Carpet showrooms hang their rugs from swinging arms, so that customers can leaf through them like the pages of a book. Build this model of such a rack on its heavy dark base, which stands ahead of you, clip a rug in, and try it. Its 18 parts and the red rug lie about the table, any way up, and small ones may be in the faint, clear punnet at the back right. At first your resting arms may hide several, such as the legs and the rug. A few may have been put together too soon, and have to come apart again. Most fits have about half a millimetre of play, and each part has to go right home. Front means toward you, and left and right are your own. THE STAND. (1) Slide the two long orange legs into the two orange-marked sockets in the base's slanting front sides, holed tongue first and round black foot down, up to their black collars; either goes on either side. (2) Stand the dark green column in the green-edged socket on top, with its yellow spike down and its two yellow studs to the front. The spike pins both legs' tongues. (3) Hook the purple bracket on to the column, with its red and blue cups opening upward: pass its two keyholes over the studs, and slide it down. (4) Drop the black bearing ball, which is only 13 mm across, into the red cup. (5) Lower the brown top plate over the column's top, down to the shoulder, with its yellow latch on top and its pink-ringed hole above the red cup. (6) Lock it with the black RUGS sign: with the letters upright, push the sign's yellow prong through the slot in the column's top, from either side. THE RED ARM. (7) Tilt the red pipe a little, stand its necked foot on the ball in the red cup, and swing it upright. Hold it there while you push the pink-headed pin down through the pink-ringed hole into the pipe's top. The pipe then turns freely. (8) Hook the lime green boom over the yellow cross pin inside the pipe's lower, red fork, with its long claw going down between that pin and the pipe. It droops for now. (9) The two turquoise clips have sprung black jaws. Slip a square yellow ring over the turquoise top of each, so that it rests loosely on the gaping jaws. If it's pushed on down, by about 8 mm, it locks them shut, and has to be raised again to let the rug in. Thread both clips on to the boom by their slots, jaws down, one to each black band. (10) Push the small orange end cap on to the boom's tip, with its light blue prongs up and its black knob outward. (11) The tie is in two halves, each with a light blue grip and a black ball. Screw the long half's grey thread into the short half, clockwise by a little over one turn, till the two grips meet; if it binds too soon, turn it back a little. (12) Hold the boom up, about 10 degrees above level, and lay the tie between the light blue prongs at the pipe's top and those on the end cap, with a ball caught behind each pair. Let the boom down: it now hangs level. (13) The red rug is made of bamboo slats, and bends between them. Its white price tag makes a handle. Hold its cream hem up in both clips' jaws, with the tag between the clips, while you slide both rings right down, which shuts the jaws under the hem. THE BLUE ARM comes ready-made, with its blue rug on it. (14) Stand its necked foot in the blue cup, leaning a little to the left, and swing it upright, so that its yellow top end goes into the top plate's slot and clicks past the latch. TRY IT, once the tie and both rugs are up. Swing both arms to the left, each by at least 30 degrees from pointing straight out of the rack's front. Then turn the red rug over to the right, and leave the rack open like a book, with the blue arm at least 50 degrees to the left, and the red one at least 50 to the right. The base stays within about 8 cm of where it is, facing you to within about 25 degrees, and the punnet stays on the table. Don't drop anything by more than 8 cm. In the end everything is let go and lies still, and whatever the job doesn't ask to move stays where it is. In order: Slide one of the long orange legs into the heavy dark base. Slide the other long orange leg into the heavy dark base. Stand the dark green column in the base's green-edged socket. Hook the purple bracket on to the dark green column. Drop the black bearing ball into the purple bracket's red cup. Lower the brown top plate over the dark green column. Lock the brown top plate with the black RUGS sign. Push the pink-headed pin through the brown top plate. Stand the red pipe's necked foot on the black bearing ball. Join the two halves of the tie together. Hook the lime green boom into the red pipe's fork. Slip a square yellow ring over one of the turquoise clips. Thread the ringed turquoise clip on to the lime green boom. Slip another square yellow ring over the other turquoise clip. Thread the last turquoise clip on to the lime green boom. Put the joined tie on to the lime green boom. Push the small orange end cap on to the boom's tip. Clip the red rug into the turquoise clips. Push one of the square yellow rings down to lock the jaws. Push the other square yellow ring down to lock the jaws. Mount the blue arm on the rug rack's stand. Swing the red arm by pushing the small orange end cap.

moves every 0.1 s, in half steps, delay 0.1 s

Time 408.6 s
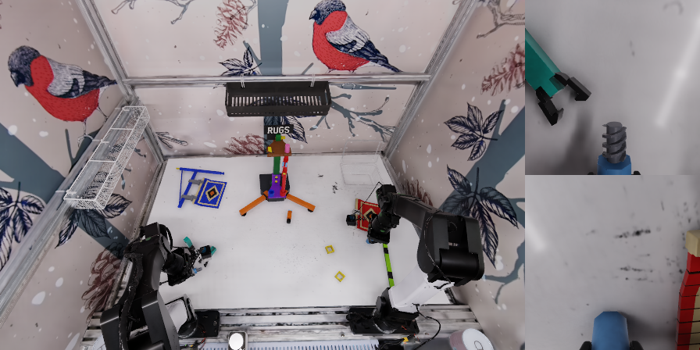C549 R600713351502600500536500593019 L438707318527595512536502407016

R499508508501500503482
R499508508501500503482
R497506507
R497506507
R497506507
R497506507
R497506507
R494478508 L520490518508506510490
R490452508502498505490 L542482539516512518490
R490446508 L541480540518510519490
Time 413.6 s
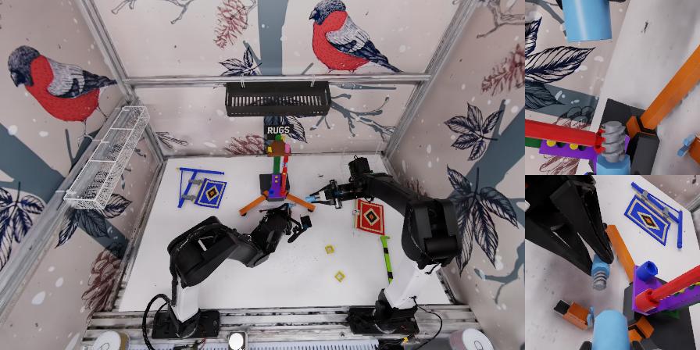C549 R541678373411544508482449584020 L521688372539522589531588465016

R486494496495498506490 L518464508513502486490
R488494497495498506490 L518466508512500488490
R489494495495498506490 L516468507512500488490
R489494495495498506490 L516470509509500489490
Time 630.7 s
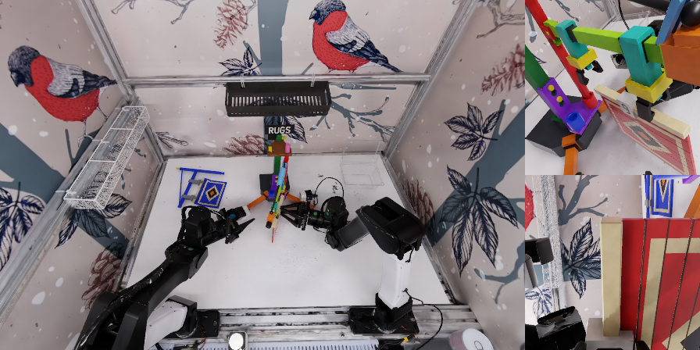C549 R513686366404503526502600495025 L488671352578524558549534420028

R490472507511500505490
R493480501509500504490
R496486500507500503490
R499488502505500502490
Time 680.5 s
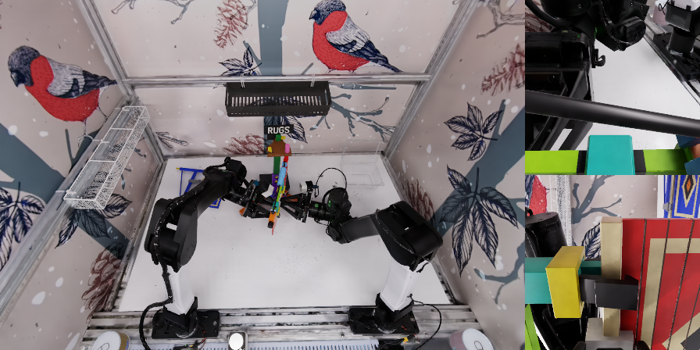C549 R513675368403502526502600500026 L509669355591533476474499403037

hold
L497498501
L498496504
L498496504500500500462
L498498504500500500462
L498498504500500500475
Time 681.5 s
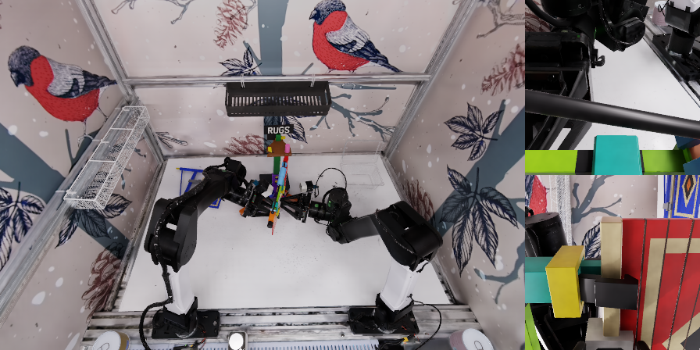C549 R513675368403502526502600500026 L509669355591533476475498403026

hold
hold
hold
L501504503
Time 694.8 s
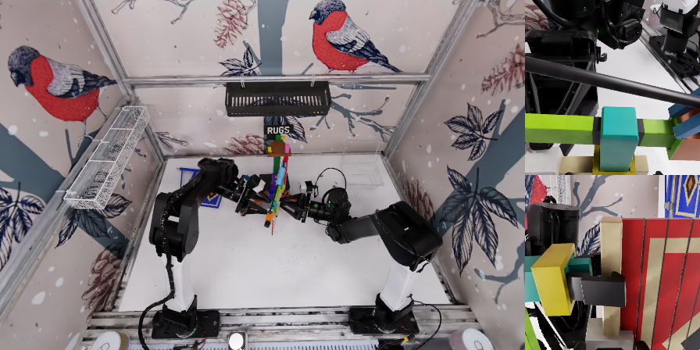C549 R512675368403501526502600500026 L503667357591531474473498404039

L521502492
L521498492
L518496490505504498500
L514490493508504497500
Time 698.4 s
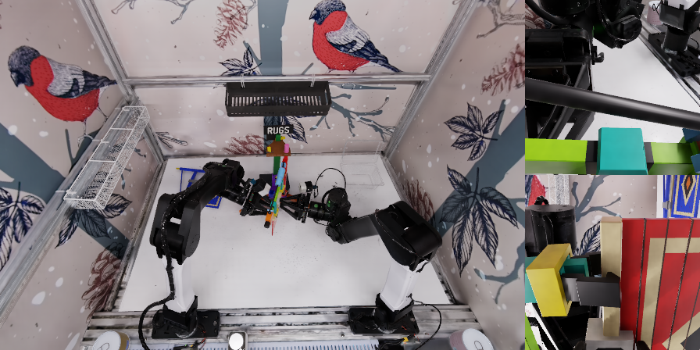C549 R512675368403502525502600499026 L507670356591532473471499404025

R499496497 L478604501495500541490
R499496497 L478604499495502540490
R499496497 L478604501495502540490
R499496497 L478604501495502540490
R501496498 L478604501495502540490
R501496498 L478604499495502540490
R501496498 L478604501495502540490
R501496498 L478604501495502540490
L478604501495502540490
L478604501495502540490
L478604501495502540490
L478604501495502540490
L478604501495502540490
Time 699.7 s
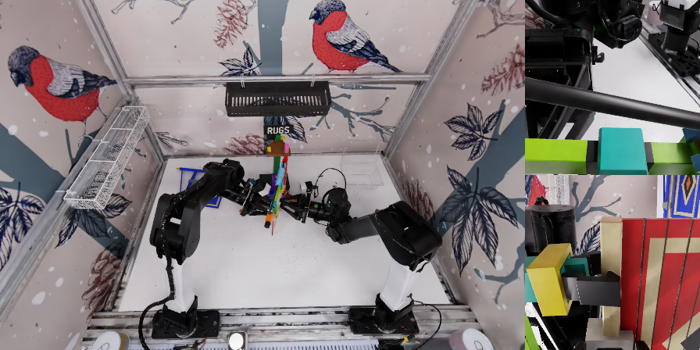C549 R513675368403502526502600499025 L507670356591532473471499404025

L478604501495502540490
L478604501495502540490
L478604501495502540490
L478604501495500540490
L478604501495500540490
L476604500495500540490
L476604500495502540490
L478604501495502540490
L478604501495502540490
L478604501495502540490
L478604501495502540490
L476604500495502540490
L476604500495502540490
L478604501495502540490
L479586502494500532490
L480568504496500524490
L485550504497500516490
L489532504499498508490
L495516502497498501490
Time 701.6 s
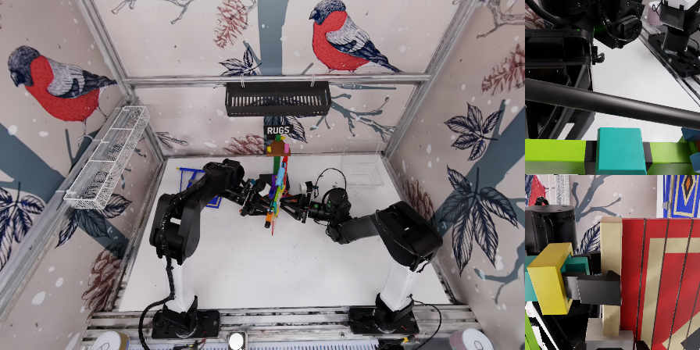C549 R513675368403502526502600499025 L507670356591532473471500404025

L497502501498498495490
L497504503499498497514
L497506503501500498514
R499504502 L497508503502500501513
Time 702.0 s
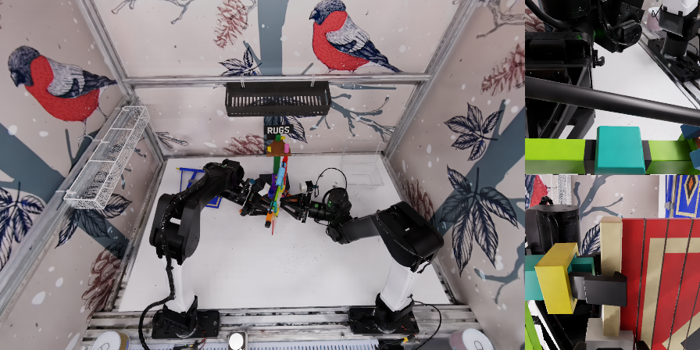C549 R513674367403501526501600500025 L507669356592529472471499404032

R499508502 L497508503
R499510502 L497508503
R499510502 L497508503
R499510502 L486506507
R497510501 L476502509
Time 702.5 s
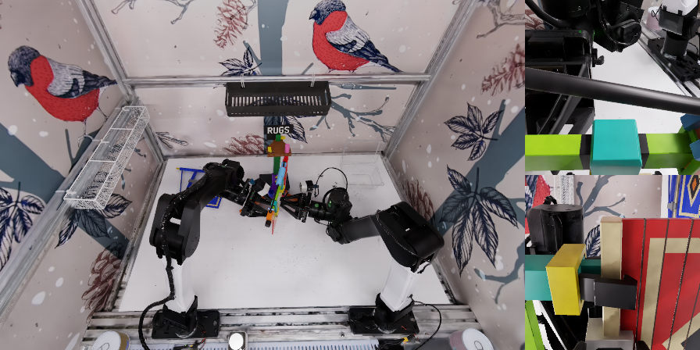C549 R513674367403501526501600501025 L507669355592529472471500404038

R499510502 L463496514
R499510502 L460498517
R499510502 L469504510495500502500
R499510502 L472510503492502503500
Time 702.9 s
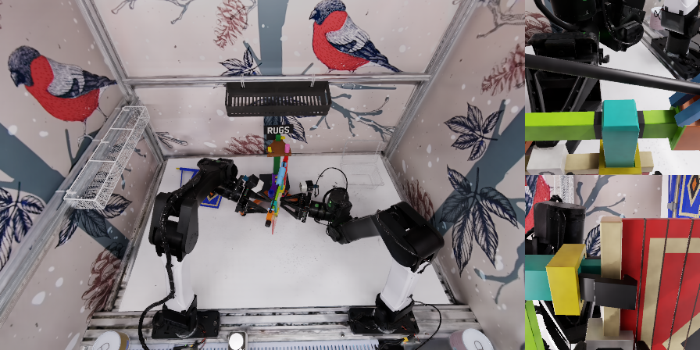C549 R513674367403501526501600501025 L502666358592529474472503404038

R499510502 L478508501491502505500
R499508502 L479508504494502504500
R499506502 L479508504494500504500
R499504502 L479510504493502506500
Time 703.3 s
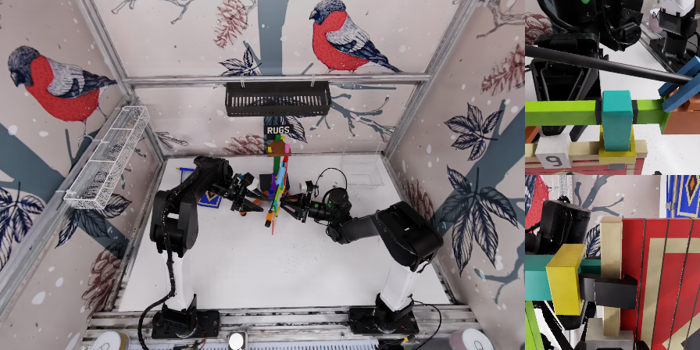C549 R513674368403501526501600500025 L499665359592528474472503404038

L478510505493502506500
L480512506493502506500
L484516502492502507500
L488516497490502507500
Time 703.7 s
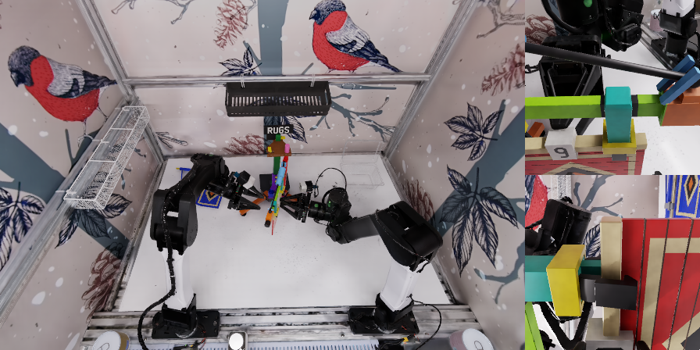C549 R513675368403501526501600500026 L496664360593528475473505404038

L494516495490502508500
L494516495488502508500
L494518495488502508500
L494516495488502508500
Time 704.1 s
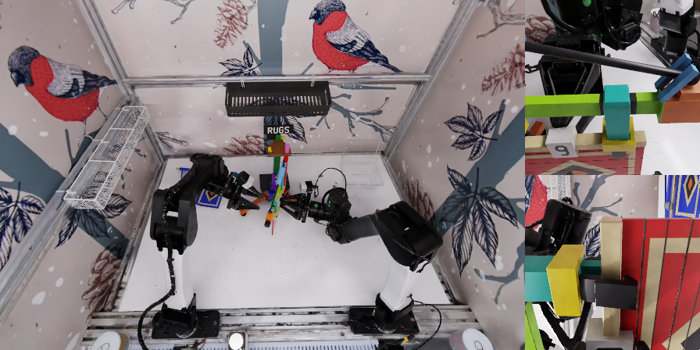C549 R513675368403502526501600500026 L496664360593528475472505404038

L494514495489500506500
L494508493489500506500
L497500492489500504500
L499498493490500502500
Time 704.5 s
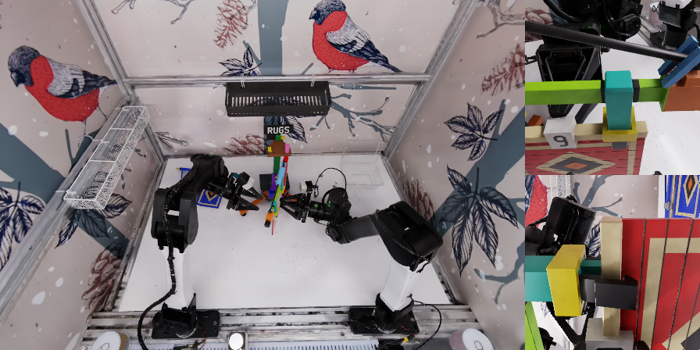C549 R513675368403502526502600500026 L495666360592530474472504404038

L500498491490500502500
L500496491490500502500
L500496491491500500500
L500496491491500500500
L500494491491500500500
L500494491491500500500
L500494491491500500500
L500494489491500500500
L499494488488500501500
L499494488489500500500
L499494488488500501500
L499494488488500501500
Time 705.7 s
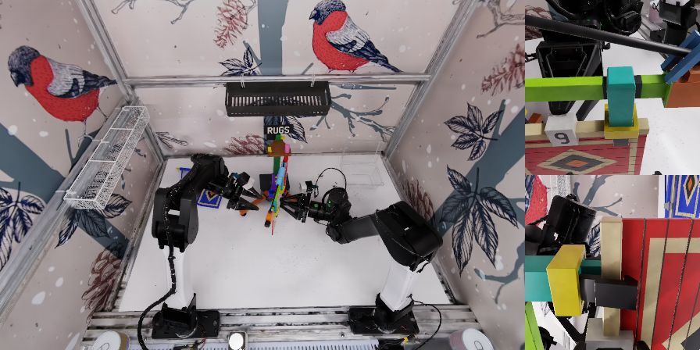C549 R513675368403502526502600500026 L495667361592530474471504404038

L499494488488500501500
L499494488488500501500
L499494488488498501500
L499494487488498501500
L510490516488490501500
L519488541488484501500
L527486562496478500500
L523488565510482498500
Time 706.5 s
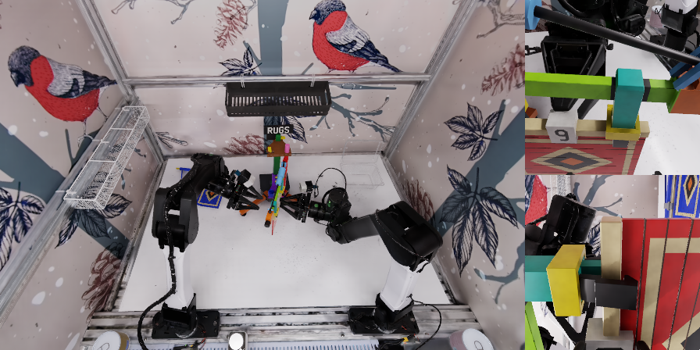C549 R513675368403502526502600500026 L496667362592530475476492403038

L527488571522484495500
L527484571529486493500
L527480571532486492500
L527476567535488491500
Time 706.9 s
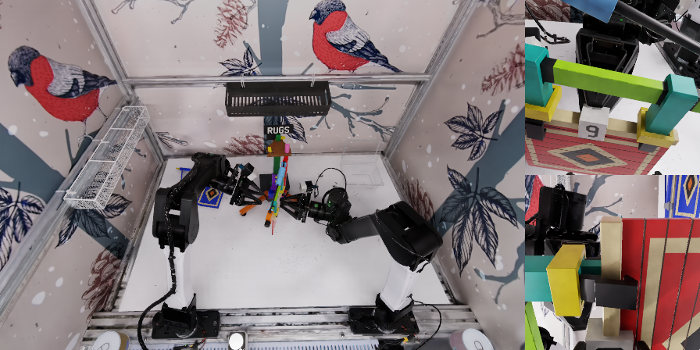C549 R513675368403502526502600500026 L497668368593531480485484403038

L523474561536490492500
L523470556539494491500
L521468551539494491500
L519468550539494491500
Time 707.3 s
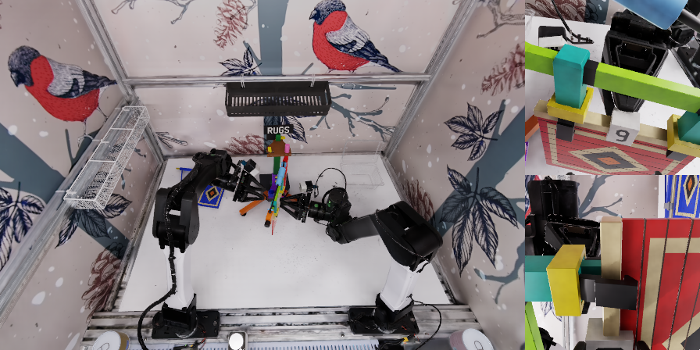C549 R513675368403502526502600500026 L499668372594532485490482402038

L519468550539494491500
L519466546541496492500
L518466539541498492500
L516466533541500492500
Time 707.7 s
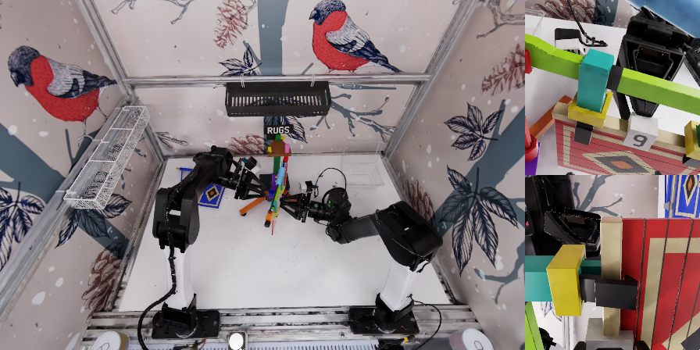C549 R513675368403502526502600500026 L500668375594532487493481402038

L515466531540500494500
L513466530540500494500
L513468530543502493500
L511470529540502494500
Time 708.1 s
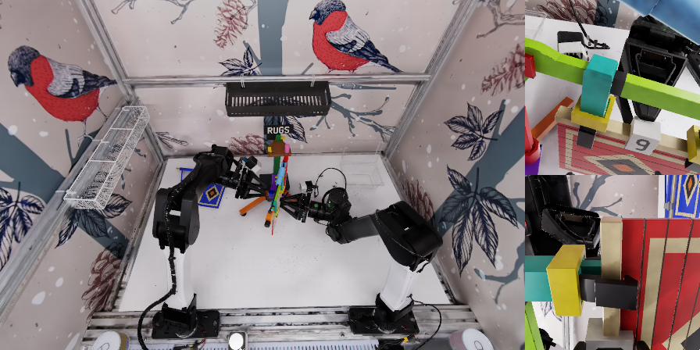C549 R513675368403502526502600500026 L500667376594532488493482402038

L509480528536500494500
L507490529531500494500
L505496528526500496500
L506496527523500497500
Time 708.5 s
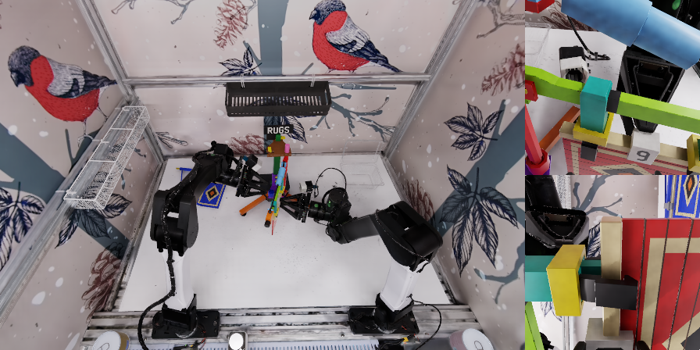C549 R513675368403502526502600500026 L501665376595531490493490401038

L504498521519500497500
L503498519514500498500
L503498512510500498500
L501500507
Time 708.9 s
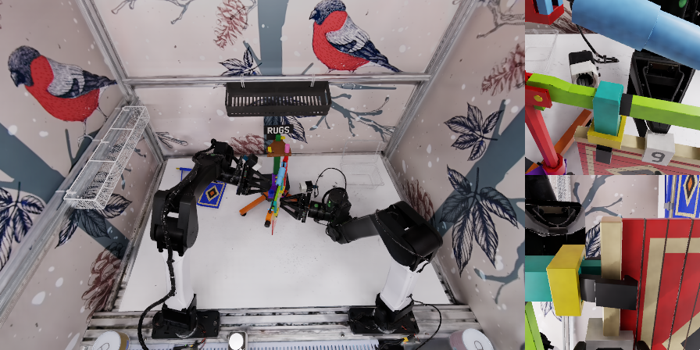C549 R513675368403502526502600500026 L502664378595531492493497400038

L500502504
hold
hold
hold
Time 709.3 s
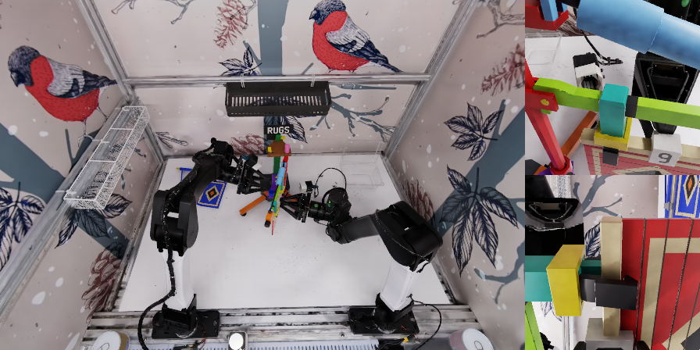C549 R513675368403502526502600500026 L502664379595530493493500400038

L516508498
L532514497
L528514495
L530510496
L526502501
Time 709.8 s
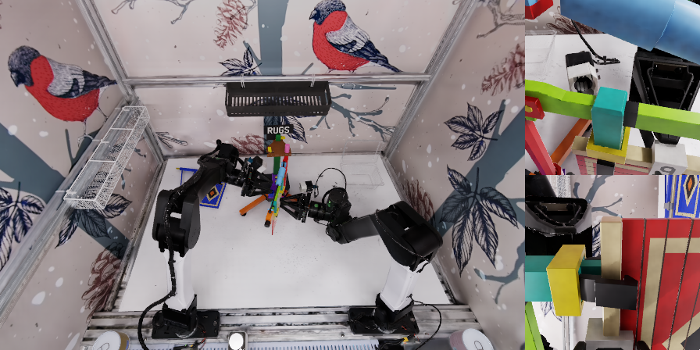C549 R513675368403502526502600500026 L506667378595531491492498400038

L525500503
L520494500
L517490501
L513492499
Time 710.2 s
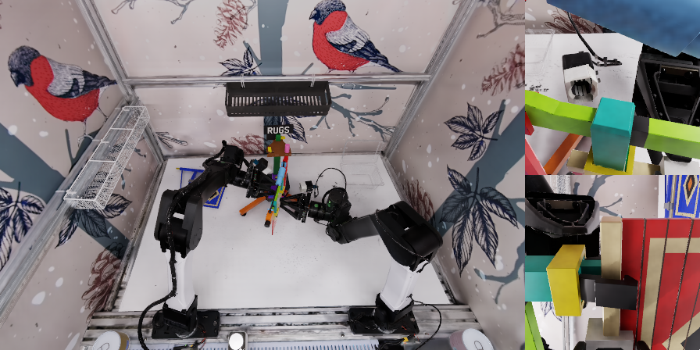C549 R513675368403502526502600500026 L510669378595531491492497400038

L514494498
L512492499
L512490499
L513490499
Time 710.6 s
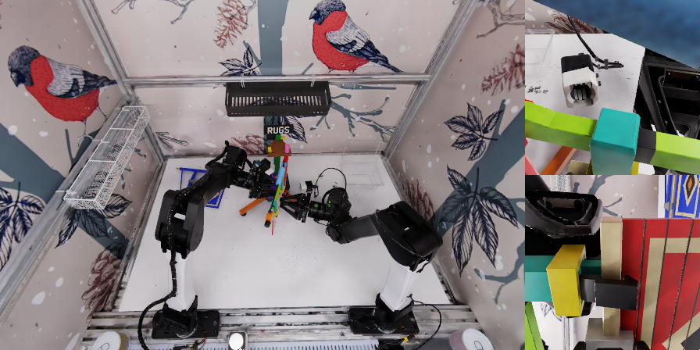C549 R513675368403502526502600500026 L512669378595531492492497400038

L512492499
L508490497
L503490499
L498490499
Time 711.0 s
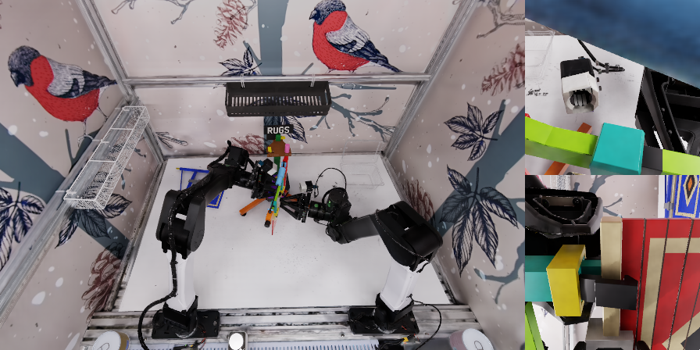C549 R513675368403502526502600500026 L514670378595531492492497400038

L499490497
L499490497
L499490497
L498492499
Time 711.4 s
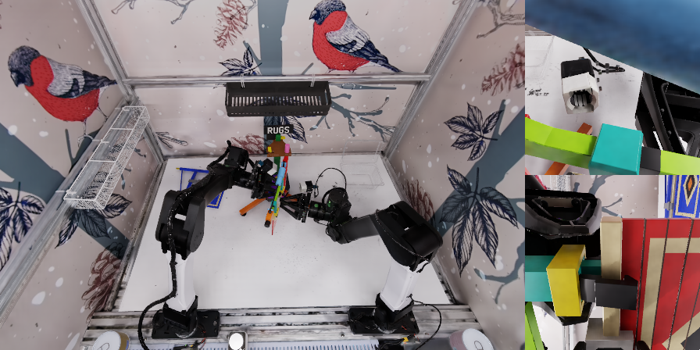C549 R513675368403502526502600500026 L514669378595531492493498400038

hold
hold
hold
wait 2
L500502500500500500462
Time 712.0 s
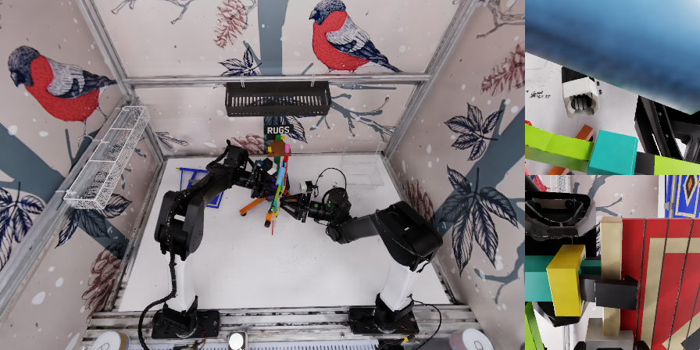C549 R513675368403502526502600500026 L514668378595531493493499400038

L500502500500500500462
L499506497499500502472
L498512495499500502472
L497520497496498505472
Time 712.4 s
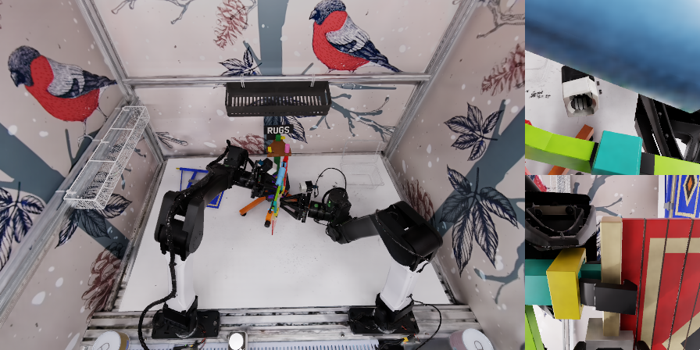C549 R513675368403502526502600500026 L514668378595531493493499400028

L495528496495498506490
L496534500491496509490
L494542499491496511490
L494548499490494513490
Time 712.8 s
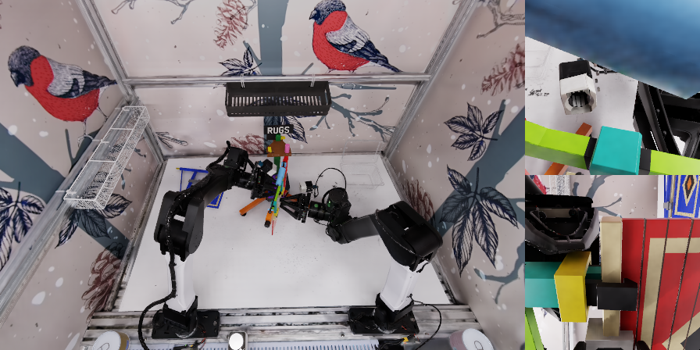C549 R513675368403502526502600499026 L513669378595531493493499400028

L493556501486494516490
L491564500485492518490
L491568500483492519490
L488572501481492518490
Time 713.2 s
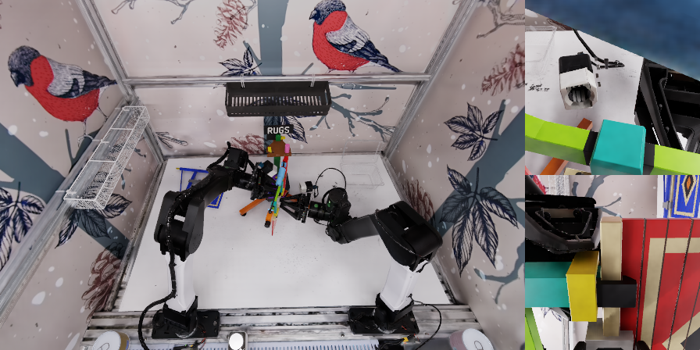C549 R513675368403502526502600499026 L513671377594533494494498400028

L488578501479490521490
L487588501477490522490
L487596501475488526490
L484602502472488527490
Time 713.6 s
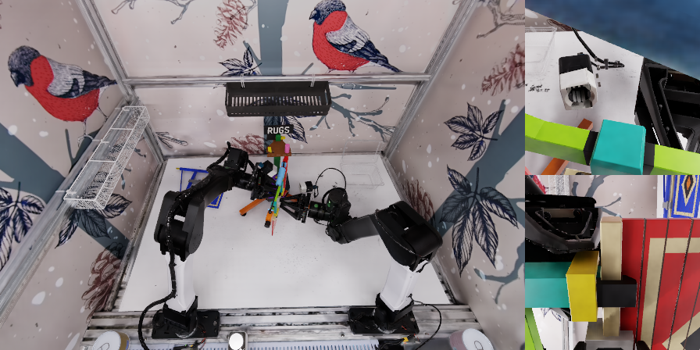C549 R513675368403502526502600499026 L513671378594532494494499400028

L484608502472486529490
L484612502472486529490
L482618501471486531490
L481624503470486533490
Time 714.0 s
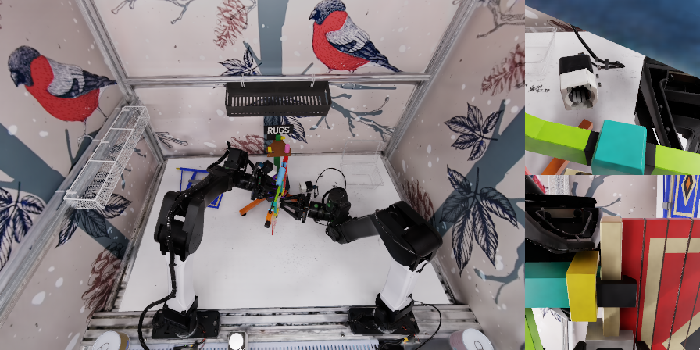C549 R513675368403502526502600500026 L513671378595532494494498400028

L479630502468484536490
L479628502468484536490
L479628502468484536490
L479628502468484536490
L479628502468484536490
L479628502469484534490
L479628502469486534490
L479628502469486534490
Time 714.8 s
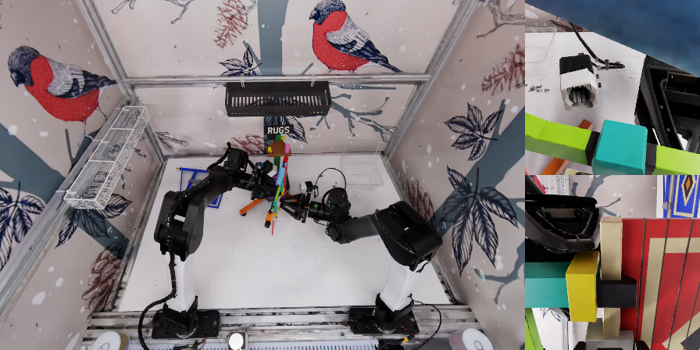C549 R513675368403502526502600500025 L514671378595532494494498400028

L479628502468486536490
L479628502468486536490
L479628502468486536490
L479628502469486534490
L479628502469486534490
L479628502469486534490
L481612503473488530490
L482596505478488525490
L485582504482492520490
L488566503486494516490
L490552502489496510490
L493536501493498506490
